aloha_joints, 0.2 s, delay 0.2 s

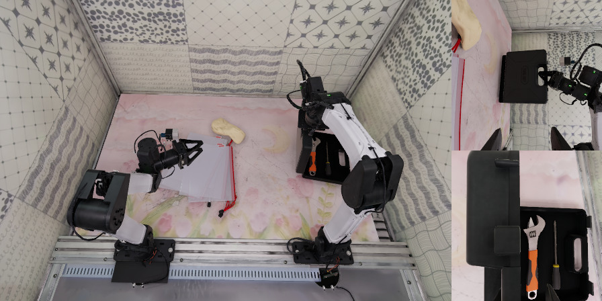R joints 12 100 95 -62 22 15, 411 -285 197, 41 -30 -86, -20 -95 24, 31. L joints -6 86 24 53 53 -79, 322 133 164, 49 -86 -9, 2 -9 100, 43. Camera -154 46 889, 54 -1 -84, 1 -100 2
[-0.110, 1.503, 0.416, 0.917, 0.929, -1.386, 0.46, 0.204, 1.749, 1.654, -1.075, 0.387, 0.259, 0.33]

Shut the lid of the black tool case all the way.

[-0.110, 1.503, 0.416, 0.917, 0.929, -1.386, 0.47, -0.036, 1.630, 1.509, -0.931, 0.113, 0.059, 0.33]
